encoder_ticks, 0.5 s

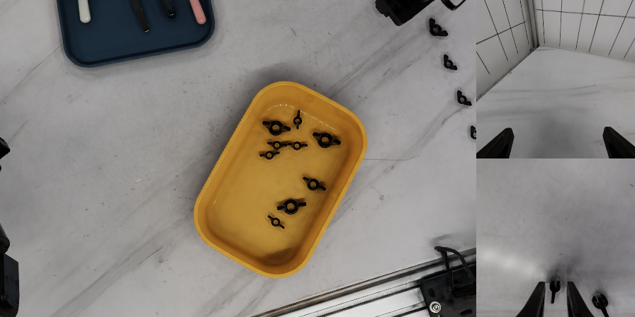R joints -1 118 84 -45 -5 -22, 422 -292 22, 17 8 -98, 38 -92 0, 25. L joints -3 91 24 48 -22 -9, 395 349 99, 89 33 -32, 35 -94 3, 91. Camera 156 8 772, 14 -3 -99, -29 -96 -1
2034,3395,3001,1530,1995,1799,25,2016,3083,2321,2589,1797,1946,91

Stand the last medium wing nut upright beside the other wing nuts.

2170,3215,2951,1372,2017,1854,25,2016,3083,2321,2589,1797,1946,92
